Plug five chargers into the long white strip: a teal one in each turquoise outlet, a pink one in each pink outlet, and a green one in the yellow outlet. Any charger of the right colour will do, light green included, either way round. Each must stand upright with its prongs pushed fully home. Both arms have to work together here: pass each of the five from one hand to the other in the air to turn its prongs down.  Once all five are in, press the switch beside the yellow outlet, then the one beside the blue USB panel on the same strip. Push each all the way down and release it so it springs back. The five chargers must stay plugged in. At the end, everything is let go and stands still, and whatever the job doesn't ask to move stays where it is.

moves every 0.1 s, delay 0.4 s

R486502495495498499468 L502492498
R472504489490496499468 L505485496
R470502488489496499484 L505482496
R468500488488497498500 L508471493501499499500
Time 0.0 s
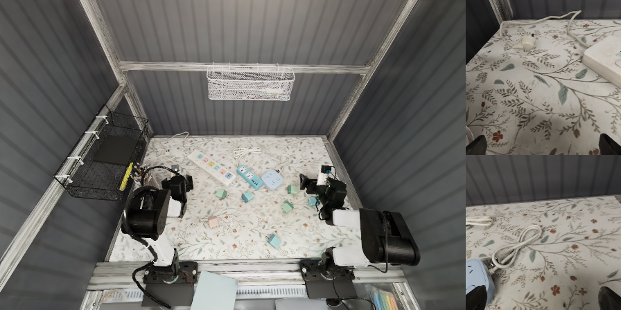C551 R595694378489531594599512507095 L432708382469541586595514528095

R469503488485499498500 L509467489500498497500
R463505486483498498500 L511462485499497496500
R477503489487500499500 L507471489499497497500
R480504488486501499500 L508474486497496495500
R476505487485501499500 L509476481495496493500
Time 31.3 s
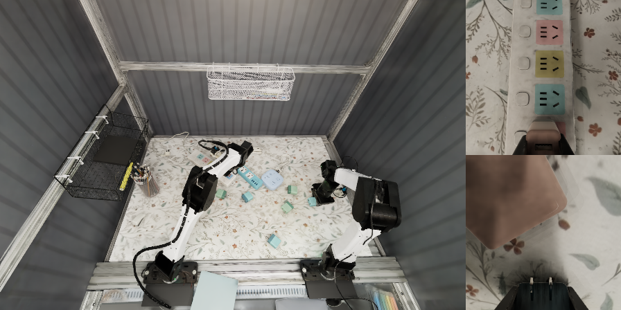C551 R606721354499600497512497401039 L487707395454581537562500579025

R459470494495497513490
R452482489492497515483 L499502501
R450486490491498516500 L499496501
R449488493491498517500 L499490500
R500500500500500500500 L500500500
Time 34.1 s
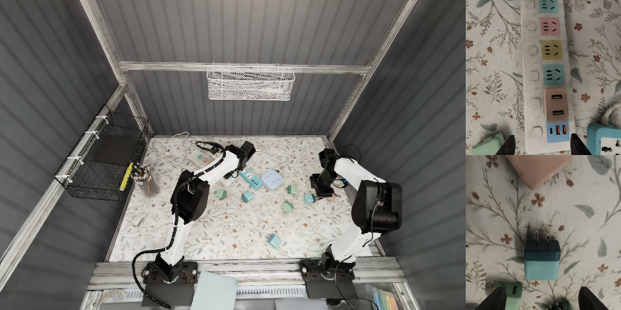C551 R601706358498600497507497400062 L491695383466583545568489572047

R502502501 L533482478512512482500
L529487479510511484500
L528485481510511484500
L527486485510509484500
L524488485509509486500
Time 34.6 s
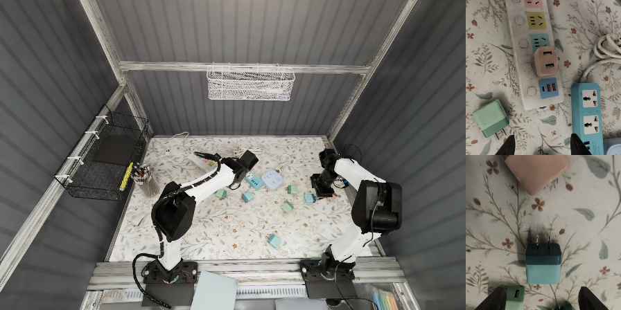C551 R602706359499600498505498400062 L500689371486581557574470561047

L523489487508508487500
L519490492506506489500
L517491494505505490500
L515493495505505491500
L514494494505505491500
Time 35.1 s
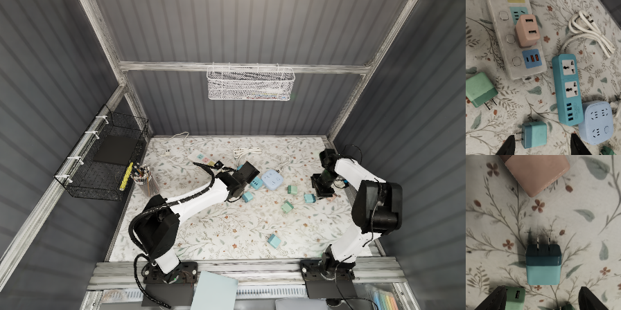C551 R602706359499600498505498400062 L507685362503576565574455549047

L513494494504504492500
L513493495504504492500
L514493495504504492500
L512494496504504492500
L510495498503503493500
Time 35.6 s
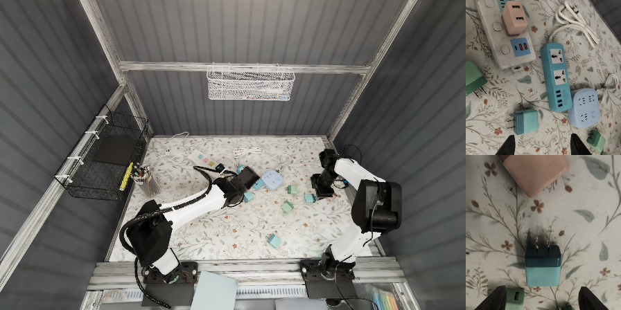C551 R602707359499600497505497400062 L510683359511574567574449544047

L509496500503502494500
L508496501503502495500
L508497501502502495500
L507497501502501495500
L506497501502501496500
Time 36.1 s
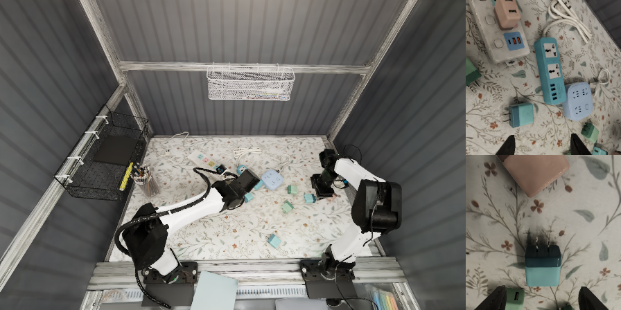C551 R602707359499600497505497400062 L512682357514572568573446542047

L505497501502501496500
L504498501
L502499500
hold
hold
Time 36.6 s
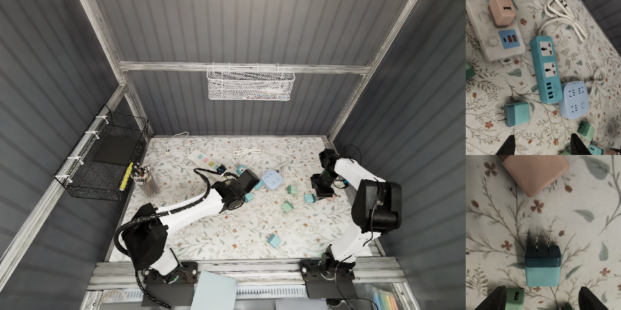C551 R602707359499600497505497400062 L513681358518570569571442540047

hold
hold
R500507500
R500515500
R500522500
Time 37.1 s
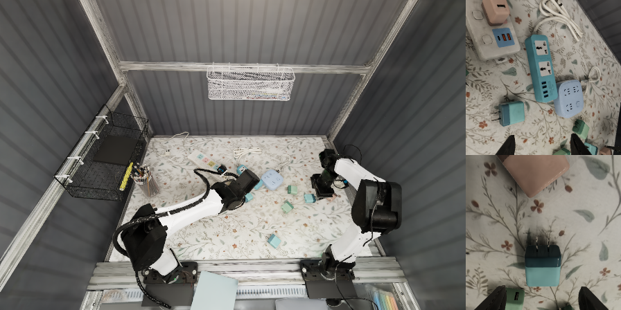C551 R602707359499600497505497400062 L514681358519569570571441539047

R500526497
R500525497
R500519498
R501516499
R500514498
R500514497
R500514496
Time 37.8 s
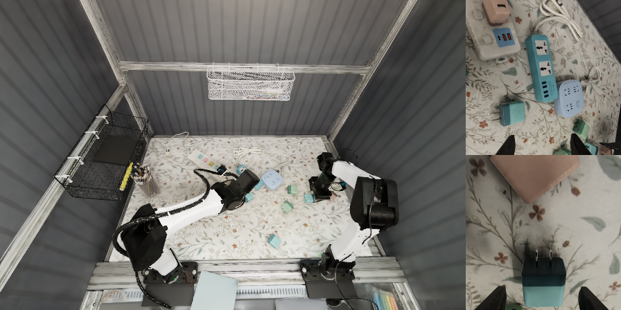C551 R602714359499600497505497400062 L514681358519569570571441539047

R500514496
R500514496
R500511495
R500508495
R500505495
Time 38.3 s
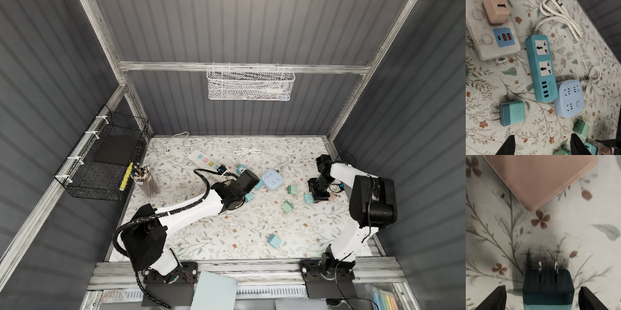C551 R602718360499600498505498400062 L514681358519569570571441539047

R500505495
R500505494
R500504495
R500502497
hold
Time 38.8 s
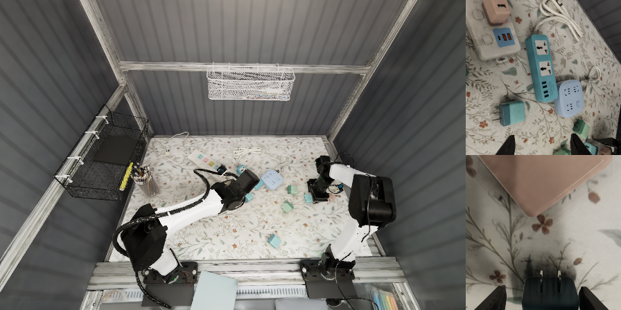C551 R602720360499600498504498400062 L514681358519569570571441539047

hold
R500500499500500500460
R500500499500500500460
R500500499500500500460
R500500499500500500461
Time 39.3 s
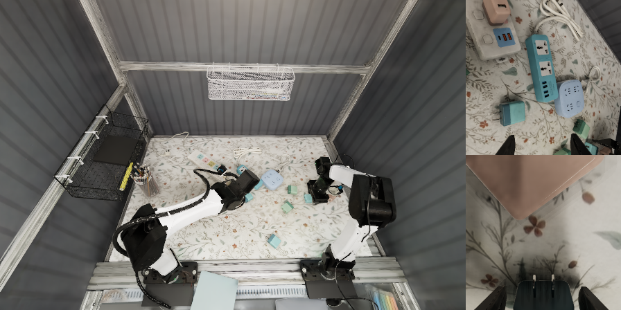C551 R602721359499600498504498400062 L514681358519569569571441539047

R500500499500500500461
R500500499500500500461
hold
hold
hold
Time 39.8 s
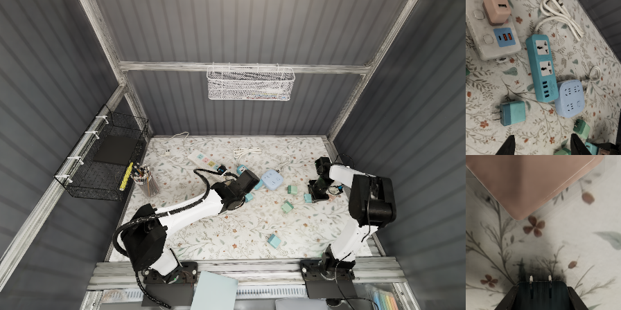C551 R602721359499600497504498400039 L514681357519570569571442539047

hold
R500490499 L500498500
R500480499 L499497500500500501500
R493467499499499503490 L500497500
R487454501499499505490 L500496501
R486455506502498505490 L501495501
R474463503501497508490 L501495502
R461473498497495512490 L502494502
R452476498496495515490 L502494502
R449477500496495517490 L502494502
R448480499495496517490 L502494503
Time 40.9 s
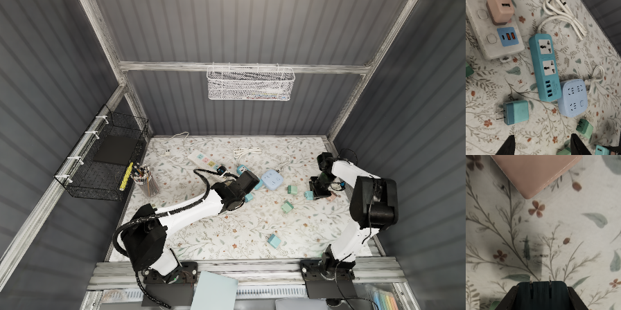C551 R600711359496600496505496400039 L513682357518571569572443540047

R447483498493496518490 L501496502
R458487498494498514490 L500498501
R458487498494498515490
R456485498494498516490
R448483499493496518490
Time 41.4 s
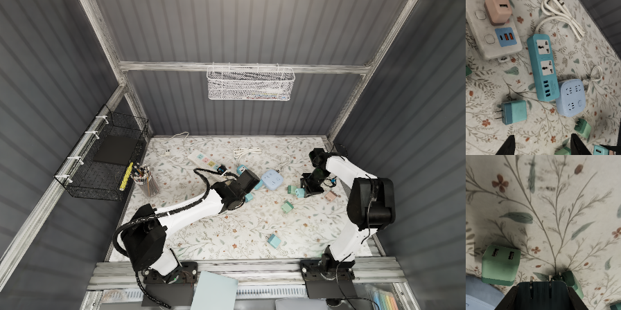C551 R583706358480598491516494401039 L514680357519570569571442539047

R457485499494497515490
R456485498494497515490
R455484497493498516490
R448483498493497518490
R456484498494498515490
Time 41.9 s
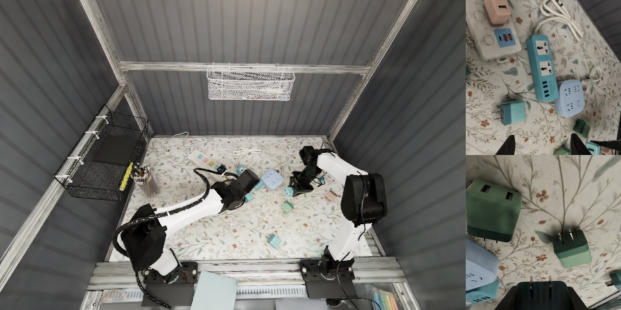C551 R568703358466593484524492403039 L514680357518570569571442539047

R456483497493497515490
R454482498493497516490
R447481498492496518490
R456483497493497516490
R456482496492498516490
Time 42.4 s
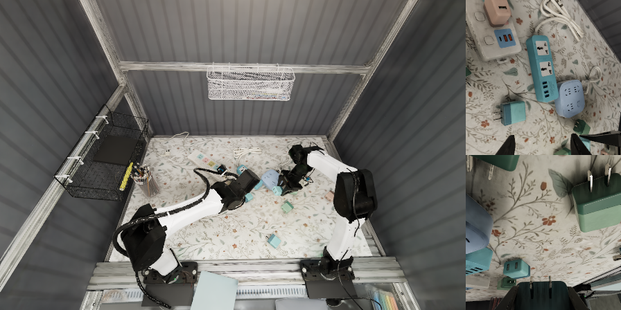C551 R555701358454586477530491405039 L514680357518570569571442539047

R457481496492498516490
R455480498492497517490
R457481496492497516490
R467483496493499513490
R473483496494499511490
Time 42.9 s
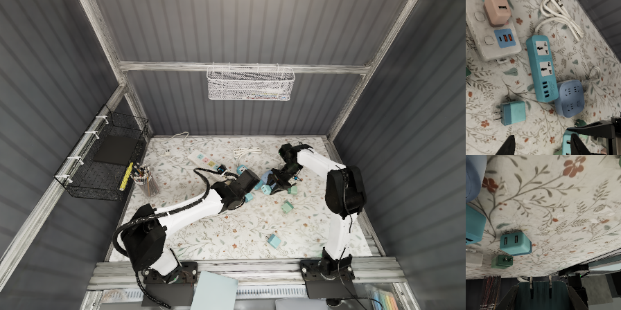C551 R541698358444577470537491408039 L514680357518570569571442539047

R475483497494499510490
R475484499495499510490
R477486497495499509490
R479486496495499508490
R480486498495500508490
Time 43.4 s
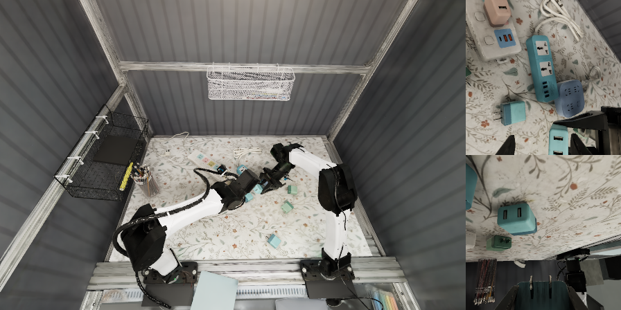C551 R531696358437569465542492410039 L514680357518570569571442539047

R480485498495500508490
R480486498495500508490
R482487498495500508490
R485487498496500507490
R488487499496500506490
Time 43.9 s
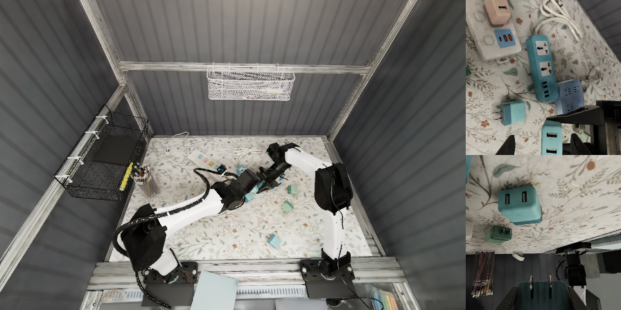C551 R526696358434565462544492410039 L514680357518570569571442539047

R489487499497500505490
R489488499497500505490
R490489498496500505490
R491490498497500504490
R494493497497501503490
